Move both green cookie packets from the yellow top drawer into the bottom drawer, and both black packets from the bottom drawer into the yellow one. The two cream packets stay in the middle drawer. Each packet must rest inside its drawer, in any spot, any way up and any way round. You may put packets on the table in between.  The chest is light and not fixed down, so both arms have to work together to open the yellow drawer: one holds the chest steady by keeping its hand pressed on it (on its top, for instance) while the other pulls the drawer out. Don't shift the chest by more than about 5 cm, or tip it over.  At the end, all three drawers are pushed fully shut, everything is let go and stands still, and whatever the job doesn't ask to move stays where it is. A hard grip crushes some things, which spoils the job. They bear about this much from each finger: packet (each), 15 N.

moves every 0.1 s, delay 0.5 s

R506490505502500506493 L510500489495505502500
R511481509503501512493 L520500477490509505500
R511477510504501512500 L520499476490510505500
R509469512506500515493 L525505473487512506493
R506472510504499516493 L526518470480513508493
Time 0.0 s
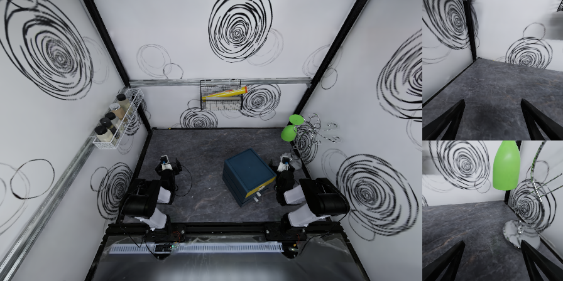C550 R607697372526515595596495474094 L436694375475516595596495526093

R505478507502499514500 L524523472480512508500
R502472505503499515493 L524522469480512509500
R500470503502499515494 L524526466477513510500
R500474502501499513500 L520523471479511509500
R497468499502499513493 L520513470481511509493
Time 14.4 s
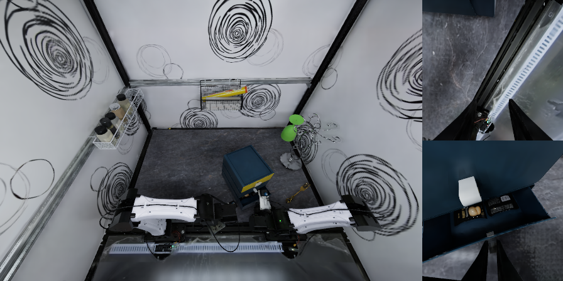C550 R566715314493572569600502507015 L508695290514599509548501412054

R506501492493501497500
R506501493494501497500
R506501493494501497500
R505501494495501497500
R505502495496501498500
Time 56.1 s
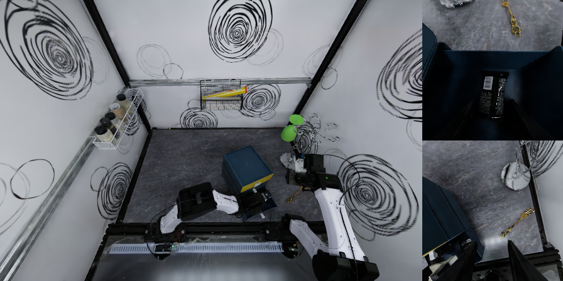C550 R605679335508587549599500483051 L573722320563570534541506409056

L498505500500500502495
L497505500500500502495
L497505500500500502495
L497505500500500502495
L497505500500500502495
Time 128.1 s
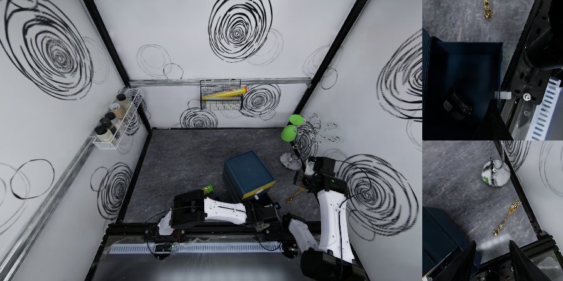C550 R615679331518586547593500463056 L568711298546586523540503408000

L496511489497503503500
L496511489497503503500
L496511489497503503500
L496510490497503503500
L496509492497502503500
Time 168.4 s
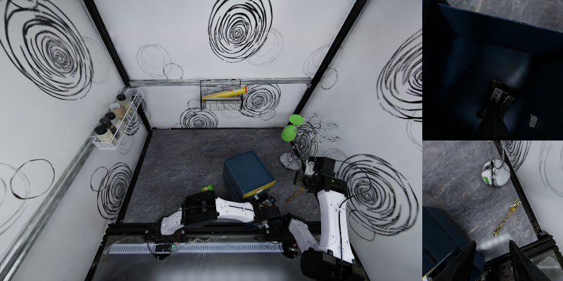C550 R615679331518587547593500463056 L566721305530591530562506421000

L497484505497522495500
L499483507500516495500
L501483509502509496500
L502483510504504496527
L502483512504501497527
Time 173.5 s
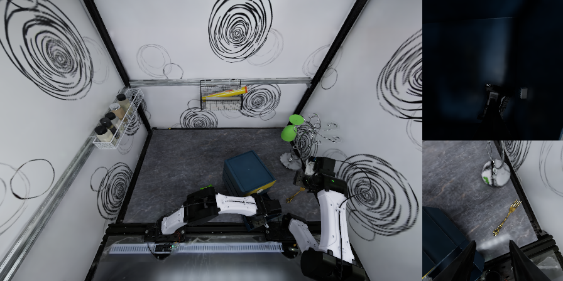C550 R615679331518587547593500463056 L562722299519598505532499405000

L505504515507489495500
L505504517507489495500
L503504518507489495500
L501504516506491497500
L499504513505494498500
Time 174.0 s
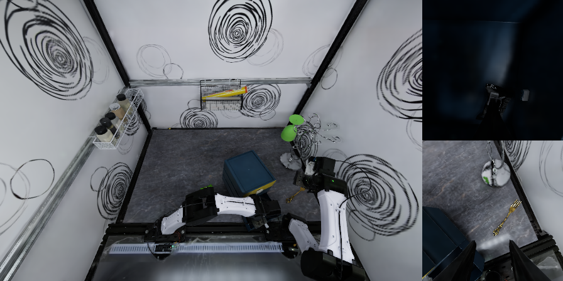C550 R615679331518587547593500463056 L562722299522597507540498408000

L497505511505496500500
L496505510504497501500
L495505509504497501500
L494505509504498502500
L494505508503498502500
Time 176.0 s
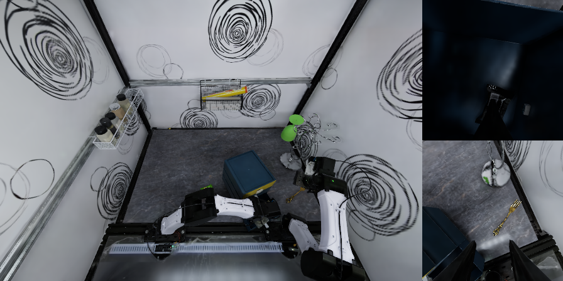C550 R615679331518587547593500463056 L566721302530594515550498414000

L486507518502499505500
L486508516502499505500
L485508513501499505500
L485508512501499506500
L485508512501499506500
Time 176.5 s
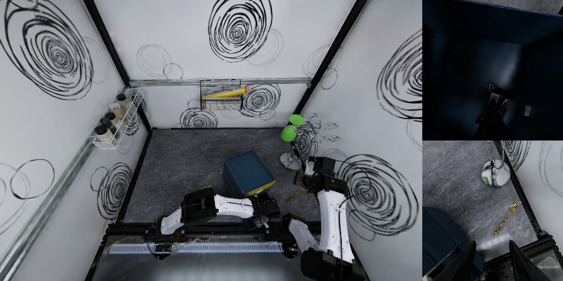C550 R615679331518587547593500463056 L566721303531594516550498414000

L485508512501499506500
L485508512501499506500
L485508512501499506500
L485508512501499506500
L485508512501499506500
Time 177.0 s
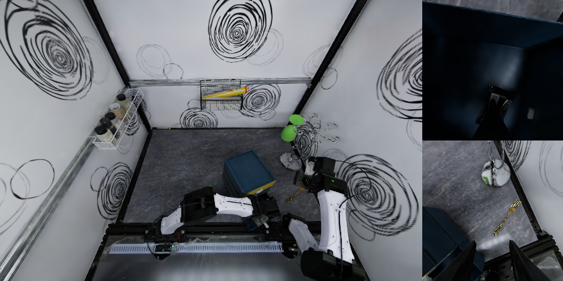C550 R615679331518587547593500463056 L566721304532593516550498414000

L485508512501499506500
L485508512501499506500
L485508512501499506500
L485508512501499506500
L500500500500500500500
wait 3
L499499502
L499497501
L499496501
L499495501
L499492500
L498490500
L498487499
L497485498
L497485499
L498485500
L498485500
L498485500
L498485500
L498485501
L499486501
L501487501
L505488501501500497500
L508488501501500496500
L509490502501500496500
L507493502501500496500
L504497501
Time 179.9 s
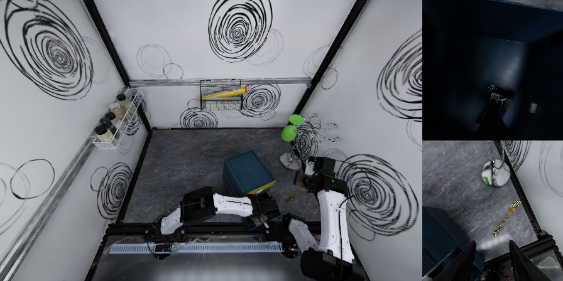C550 R615679331518587547593500463056 L564721304529595516551499414000

L503500501
L502502500
L501503500
L499503500
L498504500
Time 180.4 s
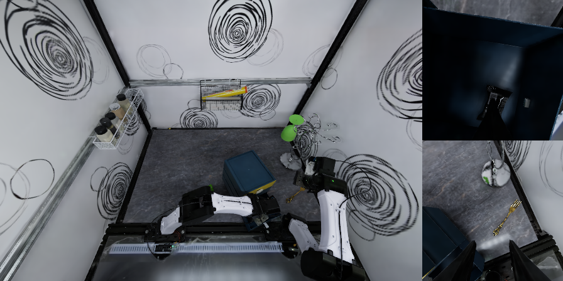C550 R615679331518587547593500463056 L565717304530594516551498414000

L498504499
L497504500
L497503499
L498503499
L499502500
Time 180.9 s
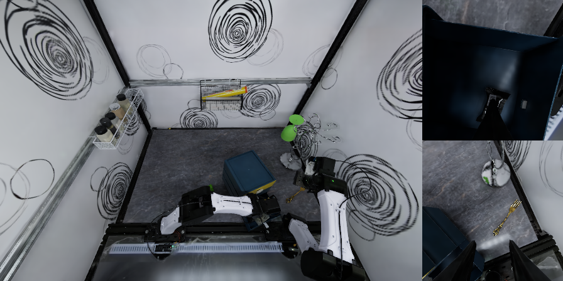C550 R615679331518587547593500463056 L566717304533593517551498414000

hold
hold
L495500497499502503500
L492499495499505505500
L492499495499505505500
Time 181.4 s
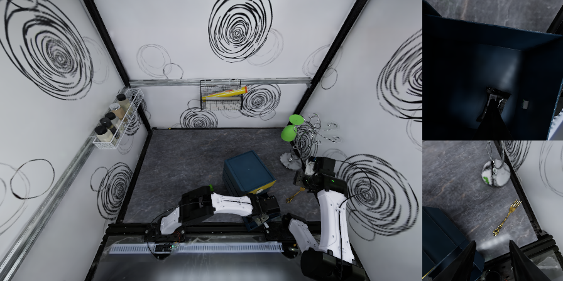C550 R615679331518587547593500463056 L566717304532593517551498414000

L491498493498507505506
L492496492497508505506
L492495492496509505506
L492496492494512505509
L493495493493514505508
L495495493493514504500
L498493497494510502523
L500494499496506501523
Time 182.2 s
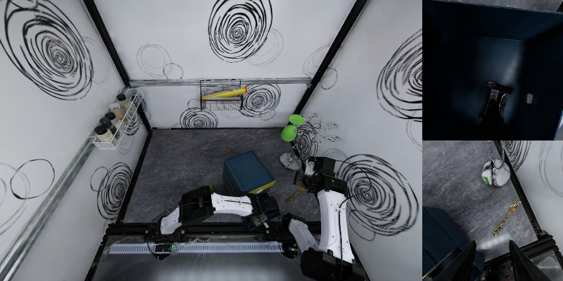C550 R615679331518587547593500463056 L562719303527595514546500411001

L501494498497504500513
L502494498497502500500
L503494498497502500500
L503494499
L503495500498501499524
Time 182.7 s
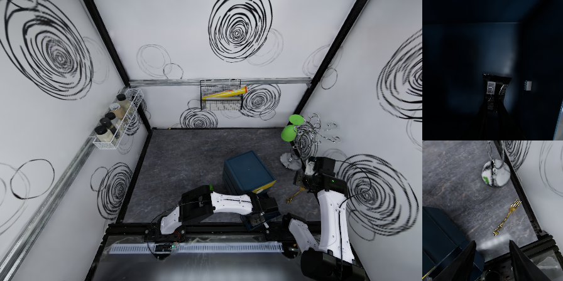C550 R615679331518587547593500463056 L560719301523597507535499406024

L500500500499500500524
L498502500499500501513
L498502500
L499502500
hold
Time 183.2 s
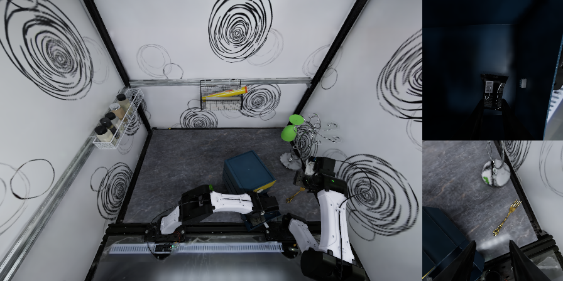C550 R615679331518587547593500463056 L561717300524597505533497406036

hold
hold
hold
hold
hold
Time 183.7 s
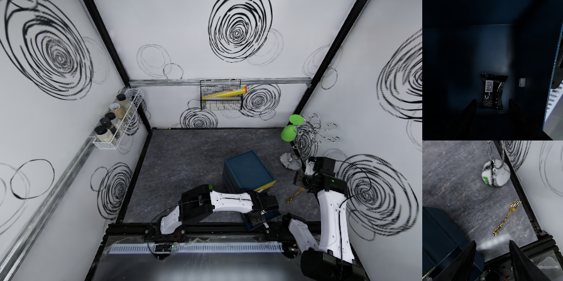C550 R615679331518587547593500463056 L560717300524597504532496406054

hold
L501506500
L503511500
L504515500
L504518500
L503519500
L502518500
L501517500
L501517499
L500518499
L499518499
L499518499
L498516499
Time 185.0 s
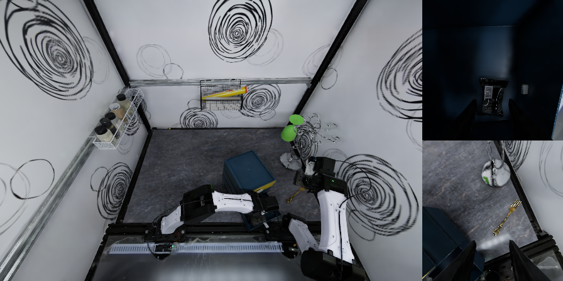C550 R615679331518587547593500463056 L562720301524597504532495406054

L498515499
L497514499
L497513499
L497513499
L496513499
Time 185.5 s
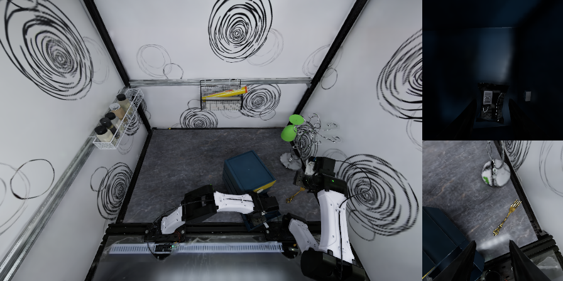C550 R615679331518587547593500463056 L563721301525597504532495405054

L496511499
L497508499
L497506499
L497506499
L497506499
L497506499
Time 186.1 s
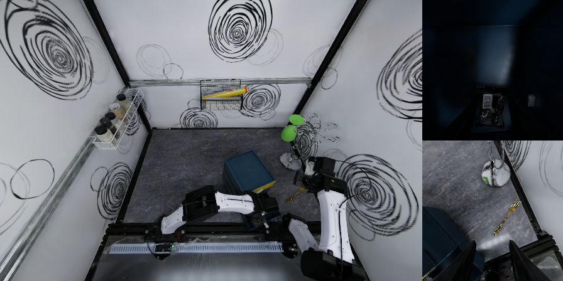C550 R615679331518587547593500463056 L563723301525597504532495405054

L497506499
L497506499
L497506499
L497506499
L497506499
L497506499
L497505499502500502500
L497504499504500503500
L497504499505500503495
L497503501507499504495
L497503500506499504500
L498502499504500503500
L498502499502499503500
L498502499
L498502499500499503495
L498501499500500502495
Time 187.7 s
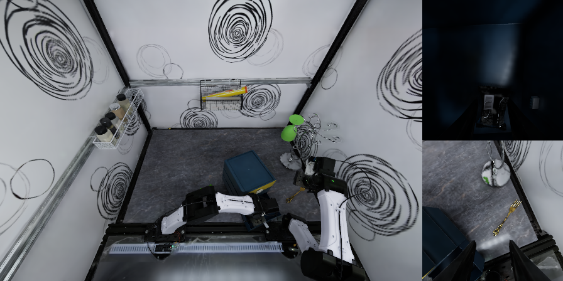C550 R615679331518587547593500463056 L563724301524597508532499405050

L497501499500500502495
L497502499500500502495
L497501500500500501495
L498501501500500501495
L497501501500500501495
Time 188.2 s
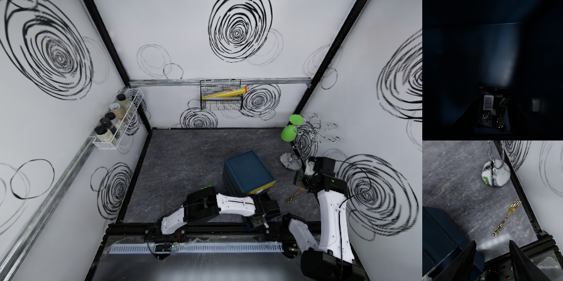C550 R615679331518587547593500463056 L563724301523597510533502406047

L497501501500500501495
L498501501500500501495
L498501501500500501495
L498501500500500501495
L498501500500500501508
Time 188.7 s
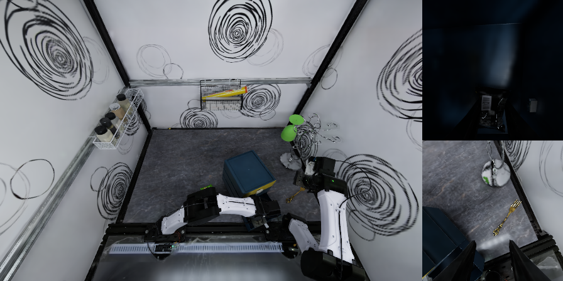C550 R615679331518587547593500463056 L563724301523597510533502406039

L498501500
L498501500
L498501500
L498501500
L498501500
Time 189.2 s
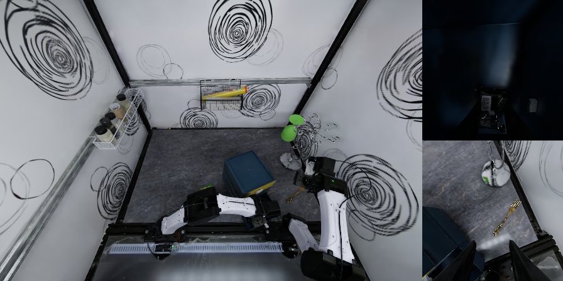C550 R615679331518587547593500463056 L563724301522597510533502406037

L497497499
L496493499
L495488499
L494482498
L493475498
L493469498
L497469499
L502470499501500495500
L508470500501500493500
L511470500501500492500
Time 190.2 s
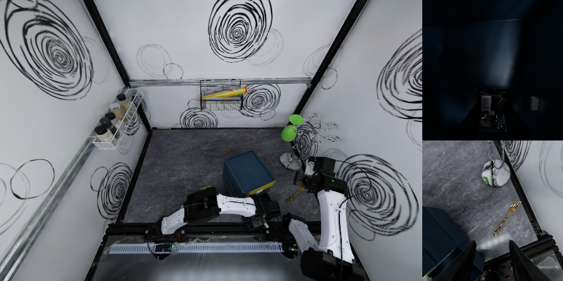C550 R615679331518587547593500463056 L562724301520597509533502406037

L511470499501500491500
L512470499500500491500
L512471499500500491500
L513475499500500491500
L512484499500500493500
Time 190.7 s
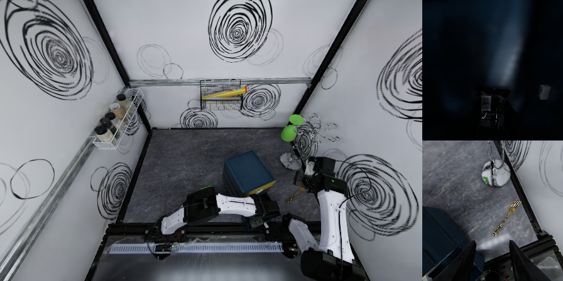C550 R615679331518587547593500463056 L558724300514599509533504406037

L510493499500500495500
L508499499500500497500
L506501499
L505501500
L503502500
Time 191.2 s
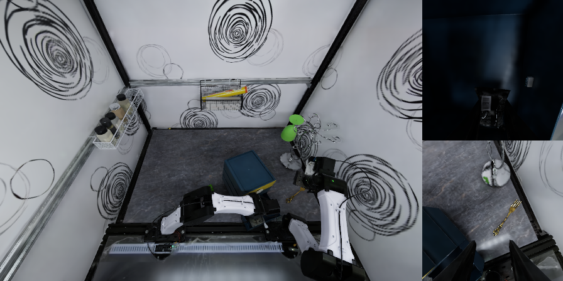C550 R615679331518587547593500463056 L558717301517598510533504406037

L502502500
L500502500
L499502500
L499503500
L499502500
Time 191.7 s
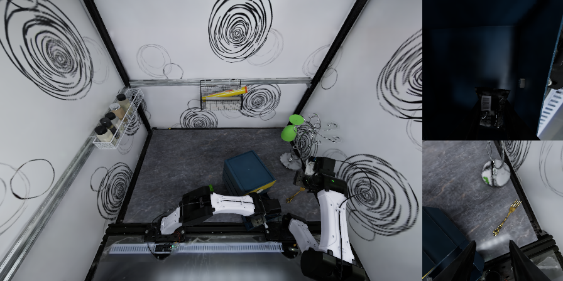C550 R615679331518587547593500463056 L560716300520597511533503406037

L499502500
L499502500
L499502500
L499502500
L499502500
L500490500
L500477500
L500466500500499500500
L497461499
L481470488500500500500
L469477478
L460483472500502500500
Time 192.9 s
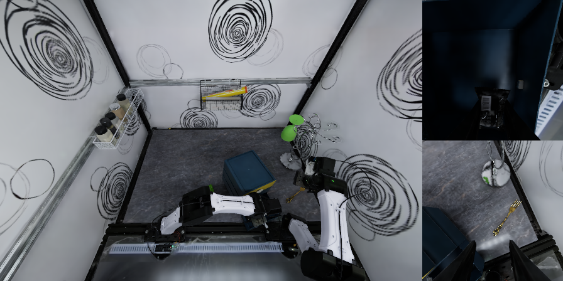C550 R615679331518587547593500463056 L561714300522597511533503406037

L459487473501501498500
L459492478501500497500
L459495482501499496500
L474495491502498496500
L473495497502496495500
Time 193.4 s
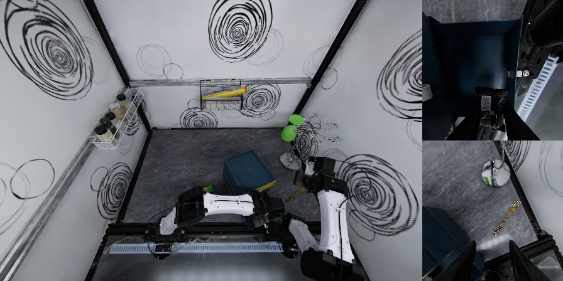C550 R615679331518587547593500463056 L558704296523597510533502406037

L469496502503494495500
L459498503503493496500
L459496510503491496500
L462497518502490495500
L461500525502488497500
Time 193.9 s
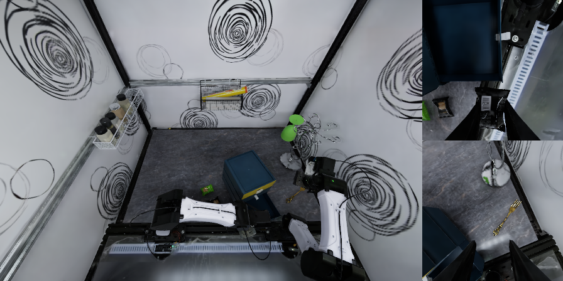C550 R615679331518587547593500463056 L543702286525597509530501405037

L461502531502488498500
L462503535503489499500
L463504536503490499500
L472504527503494500500
L473504527502496501500
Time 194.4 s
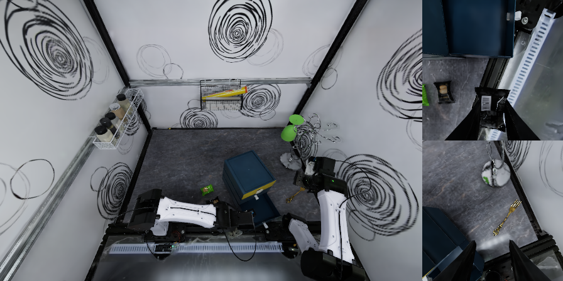C550 R615679331518587547593500463056 L528701287528595511537500407037

L472505528502498502500
L465508534501497502500
L471507524
L472507522
L472508524499504503500
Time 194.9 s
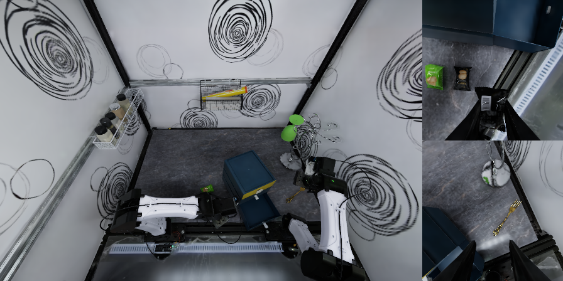C550 R615679331518587547593500463056 L516700299528595516550499414037

L467510530499503503500
L468510534499504503500
L471511532499508503500
L478510526499510503500
L483511528498511503500
